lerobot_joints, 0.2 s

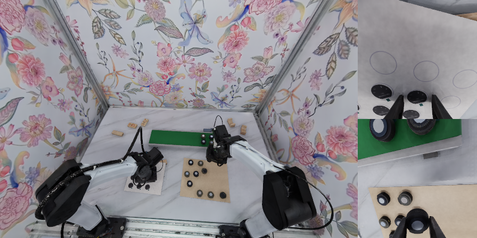R joints 17 95 63 -43 -7 30, 318 -177 77, 19 22 -96, -17 -95 -25, 28. L joints -40 94 49 -41 -3 -50, 214 141 22, 10 1 -100, 18 -98 1, 37. Camera -44 -36 809, 65 4 -76, 6 -100 -1
{"right_j1.pos": 17.5, "right_j2.pos": 95.3, "right_j3.pos": 62.7, "right_j4.pos": -43.3, "right_j5.pos": -7.4, "right_j6.pos": 30.2, "right_grip.pos": 30, "left_j1.pos": -40.4, "left_j2.pos": 93.8, "left_j3.pos": 48.8, "left_j4.pos": -41.3, "left_j5.pos": -3.2, "left_j6.pos": -50.0, "left_grip.pos": 39}

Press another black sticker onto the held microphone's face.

{"right_j1.pos": 15.8, "right_j2.pos": 87.6, "right_j3.pos": 59.3, "right_j4.pos": -42.7, "right_j5.pos": -22.4, "right_j6.pos": 29.5, "right_grip.pos": 24, "left_j1.pos": -40.3, "left_j2.pos": 93.9, "left_j3.pos": 48.4, "left_j4.pos": -40.6, "left_j5.pos": -3.2, "left_j6.pos": -49.8, "left_grip.pos": 21}
